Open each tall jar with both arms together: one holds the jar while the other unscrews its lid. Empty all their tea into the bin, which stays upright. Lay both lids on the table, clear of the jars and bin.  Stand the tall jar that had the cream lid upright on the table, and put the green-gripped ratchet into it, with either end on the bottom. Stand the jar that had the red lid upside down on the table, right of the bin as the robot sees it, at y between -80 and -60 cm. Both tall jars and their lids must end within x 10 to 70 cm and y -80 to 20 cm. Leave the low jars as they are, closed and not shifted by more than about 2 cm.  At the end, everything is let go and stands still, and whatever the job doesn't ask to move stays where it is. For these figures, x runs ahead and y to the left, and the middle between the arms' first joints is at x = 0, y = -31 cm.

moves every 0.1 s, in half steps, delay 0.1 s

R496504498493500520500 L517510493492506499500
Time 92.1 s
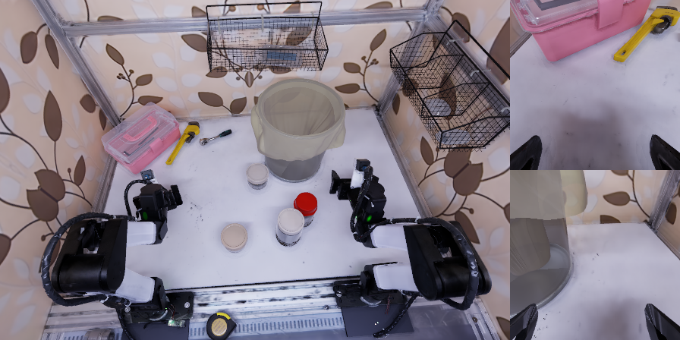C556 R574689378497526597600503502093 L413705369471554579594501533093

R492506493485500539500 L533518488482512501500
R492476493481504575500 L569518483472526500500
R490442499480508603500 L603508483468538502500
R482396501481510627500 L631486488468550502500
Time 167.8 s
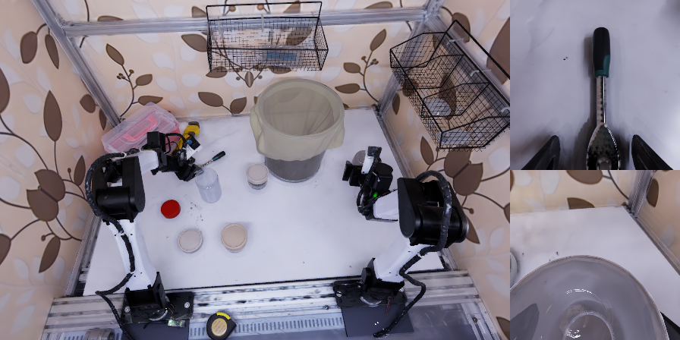C556 R591699394510537592599501489092 L441714401557572540559498419061

R499500492498500500500 L502500500500500500489
R497500482496500502500 L502500500500500500489
R495494460492500501500 L502502500500500500481
R494484443492500501500 L500502500500500500487
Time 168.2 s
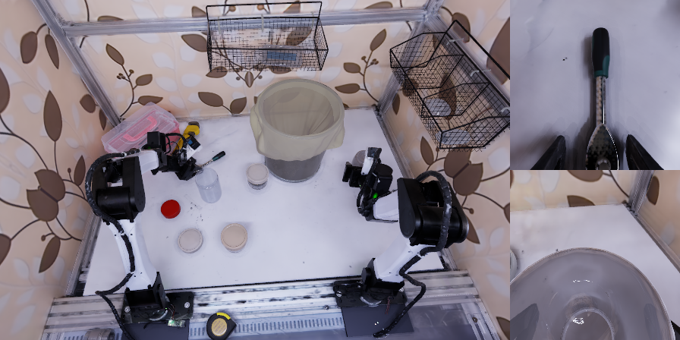C556 R591700391510539591599501489092 L442714401557572540559498419046

R493466427492500501500 L498502500500500500481
R490464419492500501500 L498502500500500500487
R492466421492500501500 L498504500500500500481
R491474427492500501500 L498504500502500500487
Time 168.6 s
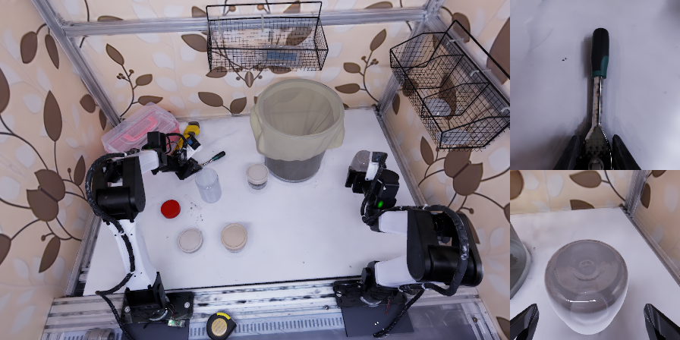C556 R590690381510536593599501489092 L442714401557572540559498419027

R494484447492500501500 L498504500502500500474
R495490464494500502500 L498504500500500500475
R496506478492500501500 L500504498500500500475
R497514486492500501500 L502504496
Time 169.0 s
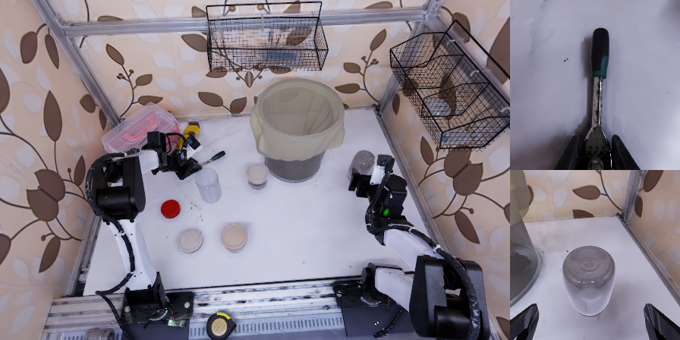C556 R589684375510534593599501489092 L442714402557572540559499419026

R497516490492500501500 L501498490498500500490
R497512492 L499492484494500500490
R497508492 L498474474492502503490
R496506494 L497454462491504507490
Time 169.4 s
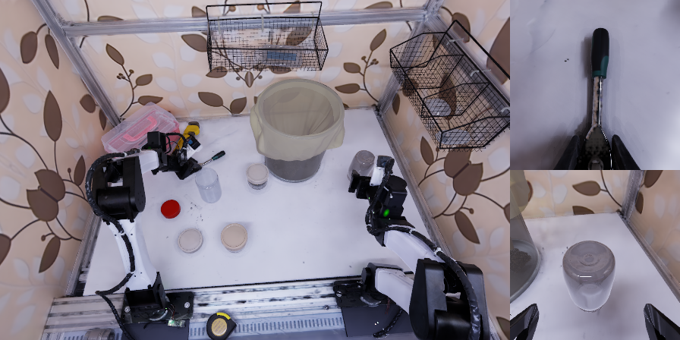C556 R589686375510536593599501489092 L442714402557572541559499419026

R496504494 L489428455494512526490
R498502496 L481404453497520544490
L479374464509532567490
L484348477518544584490
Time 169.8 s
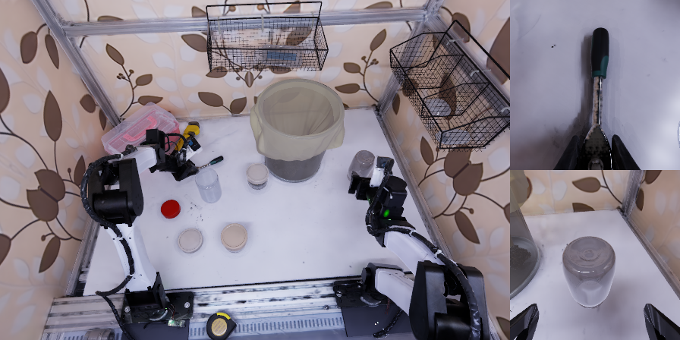C556 R589687374510538592599501489092 L439709396547582532554503416026

L494328475523548596490
L496320468523548602490
L500318452522546606490
L496318442522544606490
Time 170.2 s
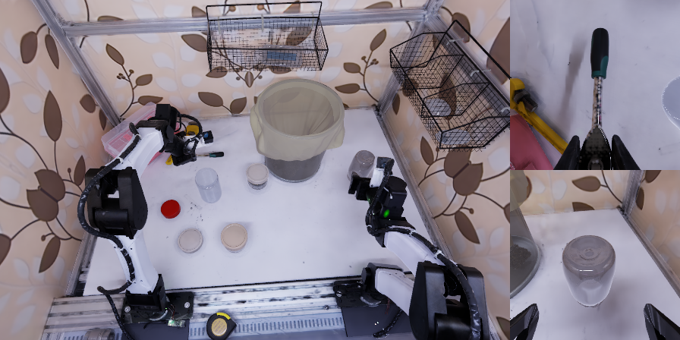C556 R589687374510538592599501489092 L444685396515592536521533408026

L495320429520544606490
L494322423518546606490
L492336419513550603490
L490350417507552603490
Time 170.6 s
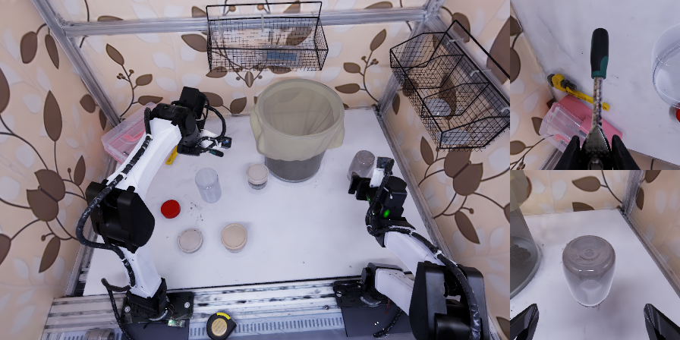C556 R589687374510538592599501489092 L451663388484587546476541412026

L486378419497554598490
L486398423491554596490
L483420433486550585490
L484436443482546575490
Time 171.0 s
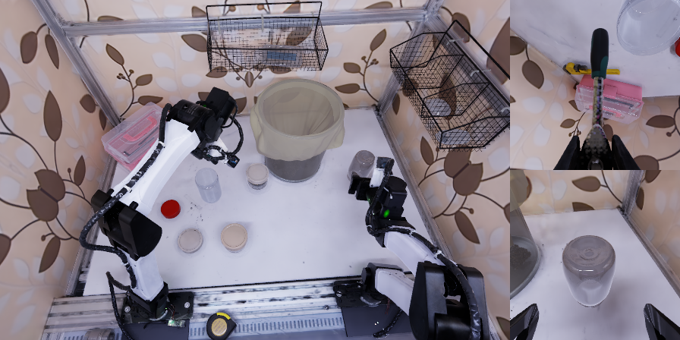C556 R589687374510538592599501489092 L456652378464578551437519425026

L483450461488532555490
L484462475493520538490
L481470485498510526490
L481472491501504518490
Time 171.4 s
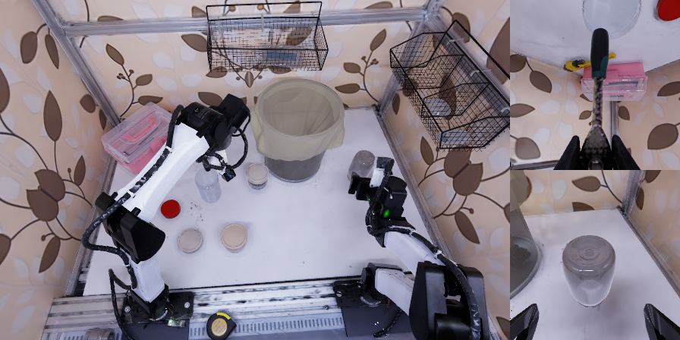C556 R589687374510538592599501489092 L458650375458574552424502435026

L481472491503502514490
L480472493503500512490
L480472493503500510490
L481472491503500510490
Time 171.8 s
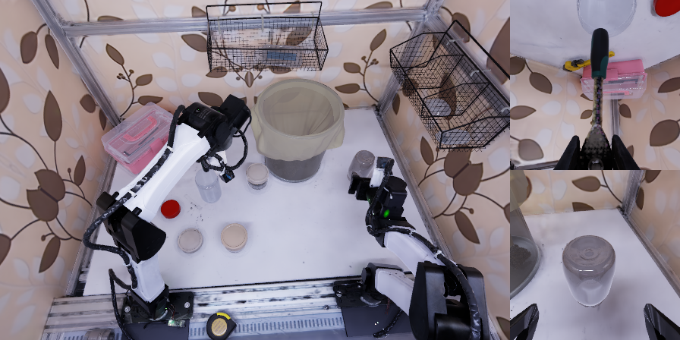C556 R589687374510538592599501489092 L457649375456574552424500435026

L484476493503500508490
L488482493504500506490
L492486493
L496488496
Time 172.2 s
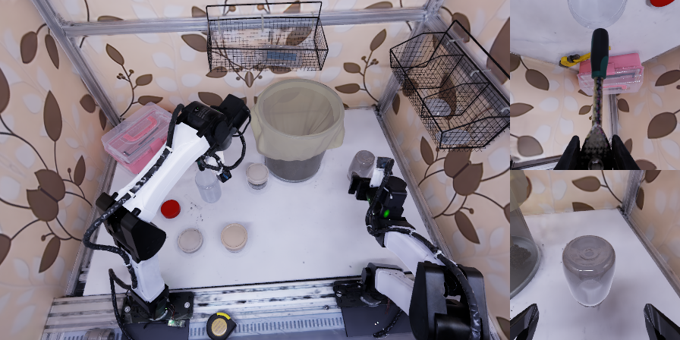C556 R589687374510538592599501489092 L455647374453571552424497436026

L498490496
L498492496
L498492498
L498492498
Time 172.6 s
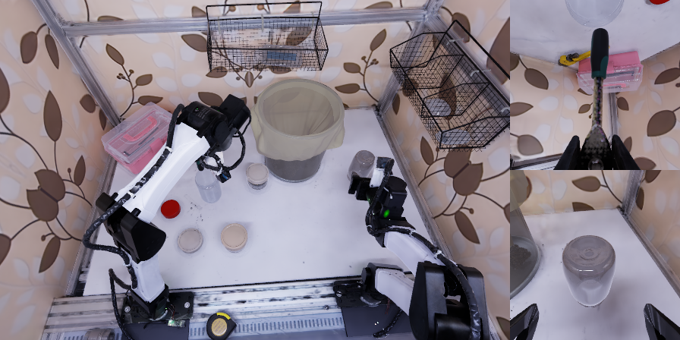C556 R589687374510538592599501489092 L455647374453571553424497436026

hold
hold
L502504502
L502504502
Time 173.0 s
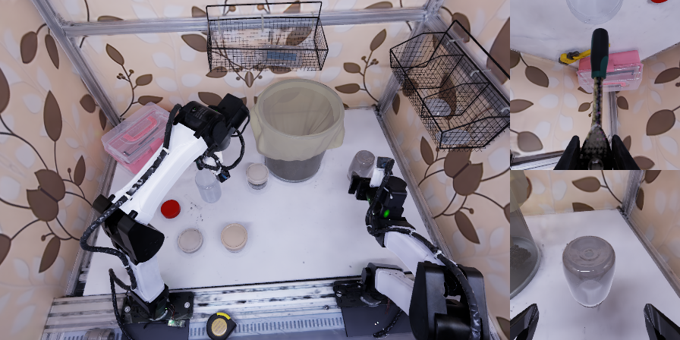C556 R589687374510538592599501489092 L455646373453571553424498436026

L502504502
L502504502
L502504502
L502504500
L500504500
L500504500
L500504500
L506508506502500496490
L509510513508502495490
L511526513511504493490
L509536511513504493490
L507548511513504493490
L507556511513502491490
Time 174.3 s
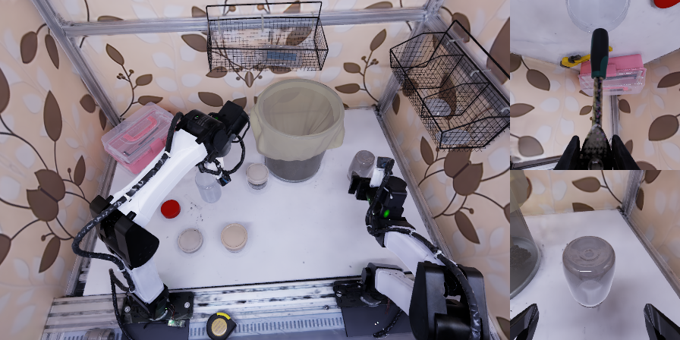C556 R589687374510538592599501489092 L455653374455570555423500437026

L509564513511502493490
L509568515511500493490
L509568515509500493490
L509566513509500493490
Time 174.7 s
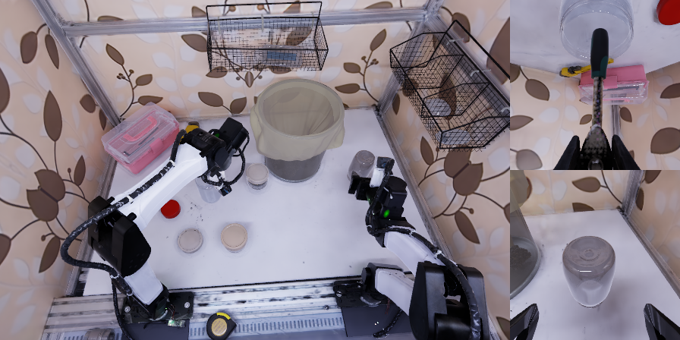C556 R589687374510537592599501489092 L455666373455570555422500437026

L507564511509500493490
L507564511508500495490
L505560508508500495490
L505556508506500494490
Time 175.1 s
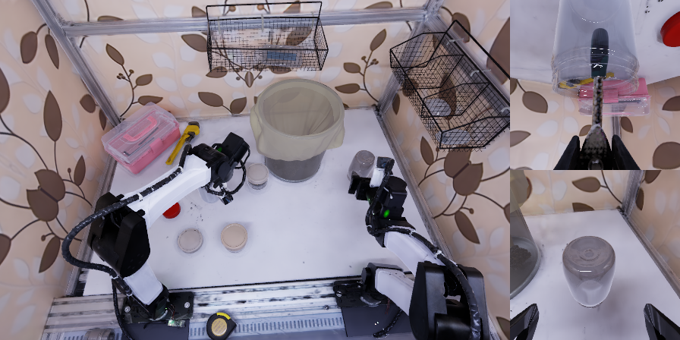C556 R589687374510537592599501489092 L455678373455570555422500437026

L504546506506500496490
L504538504504500498490
L504530504
L500524502500500500490
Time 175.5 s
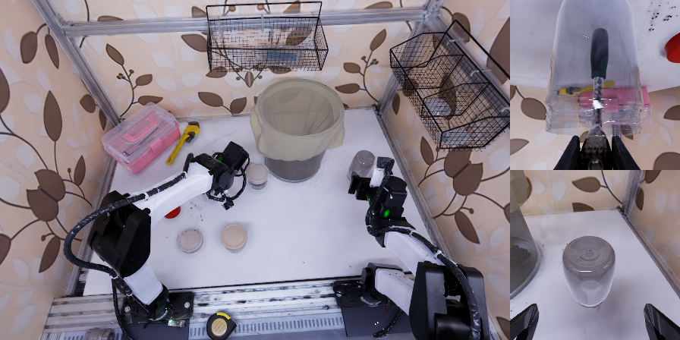C556 R589687374510537592599501489092 L455684373456570556422502437026

L500518502
L500514502
L500514500
L500514500
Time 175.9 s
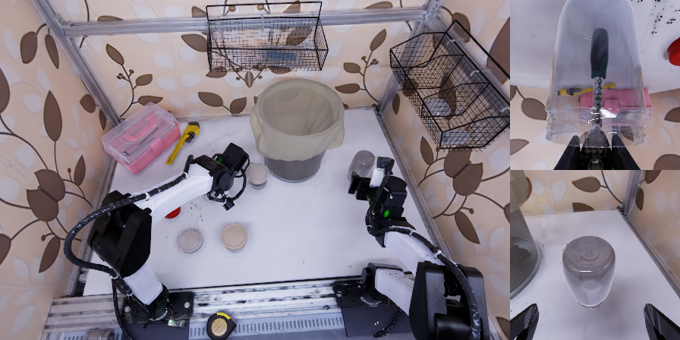C556 R589687374510537592599501489092 L455684373456570557422502437026

L500514500
L500514500
L500514500
L498512500
L498510500
L500506500
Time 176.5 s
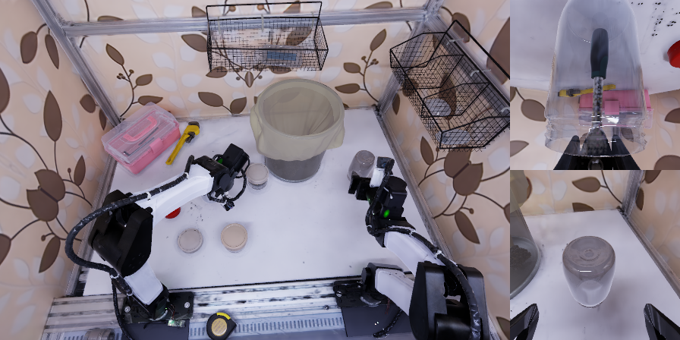C556 R589687374510537592599501489092 L455686373456570556422502437026

hold
hold
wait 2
L500498500500500500519
L500498500500500500519
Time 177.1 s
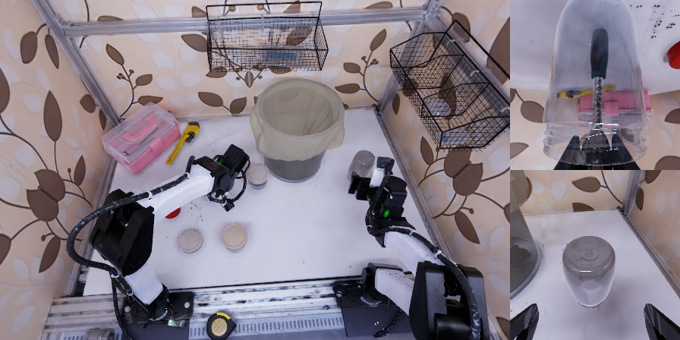C556 R589687374510537592599501489092 L455686373456570556422501437027

L500498500500500500517
hold
hold
hold
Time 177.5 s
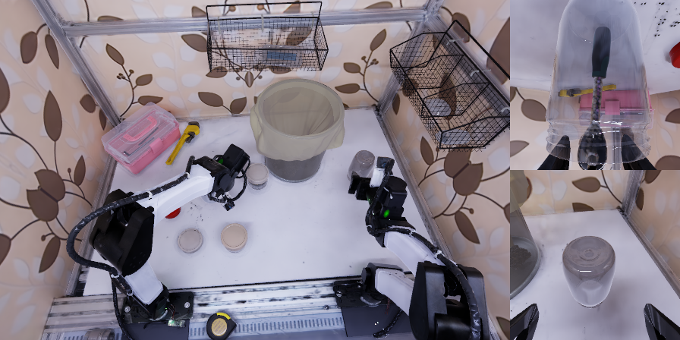C556 R589687374510537592599501489092 L455686373456569557422502437044

L499496492498500502500
L497490484496498504500
L500474472494498504500
L503456464494496504500
L511430457496496502518
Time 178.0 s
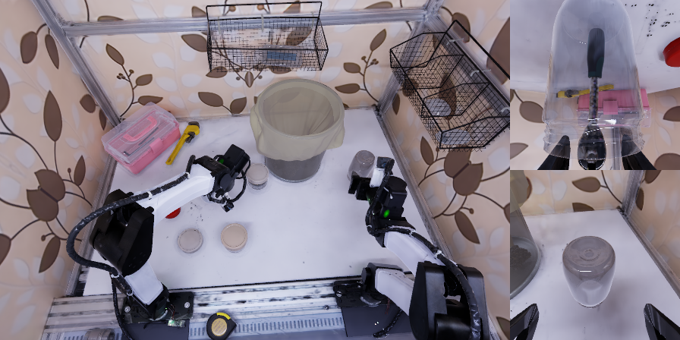C556 R589687374510537592599501489092 L455685371455570555422498437044

L514410451498496502518
L518398451502496500533
L515396453504496498523
L513416465506496496521
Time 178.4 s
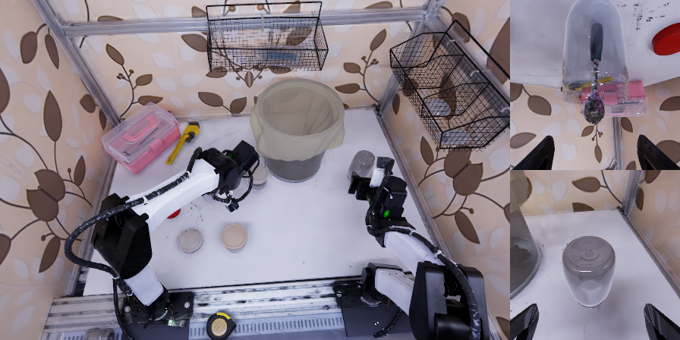C556 R589687374510537592599501489092 L461672366456570555421499438083

L508436477506496496510
L499460484504496498506
L495474490
L493482491
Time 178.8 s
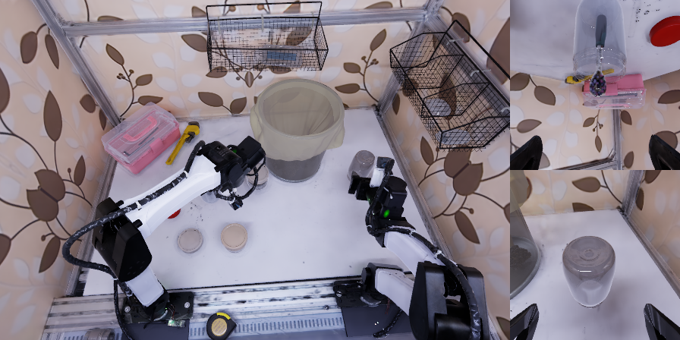C556 R589687374510537592599501489092 L463666364456570556421500438092

L494484494
L496484496
L496484496
L498484498
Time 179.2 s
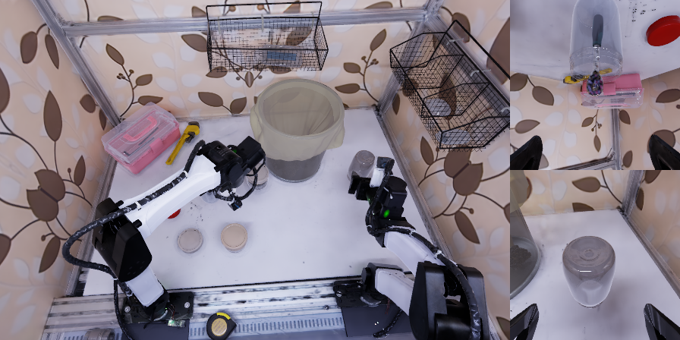C556 R589687374510537592599501489092 L463665364455570556422500438092

L498486498
L498488498
L498492498
hold
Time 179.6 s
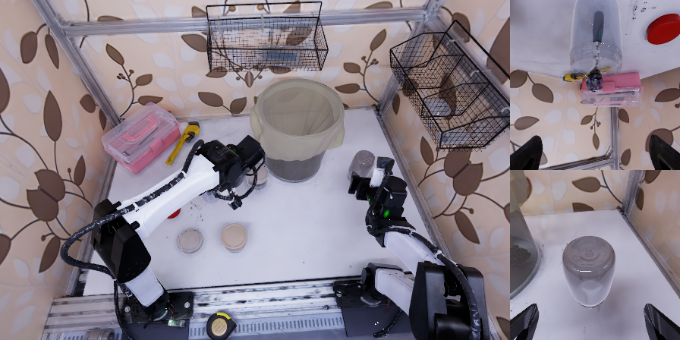C556 R589687374510537592599501489092 L462664363455569557422501437092

hold
hold
hold
hold
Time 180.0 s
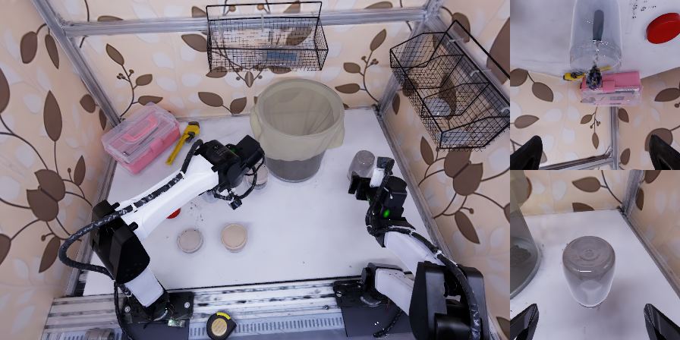C556 R589687374510537592599501489092 L462663363456569557422502437092

hold
hold
hold
hold
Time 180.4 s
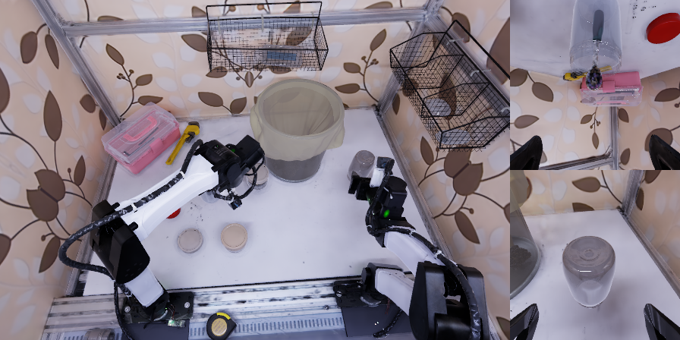C556 R589687374510537592599501489092 L462663363456569557422502437092

hold
hold
hold
hold
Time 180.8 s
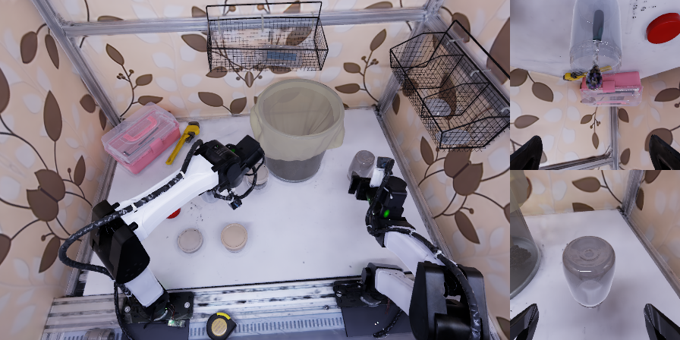C556 R589687374510537592599501489092 L462663363456569557422502437092

done
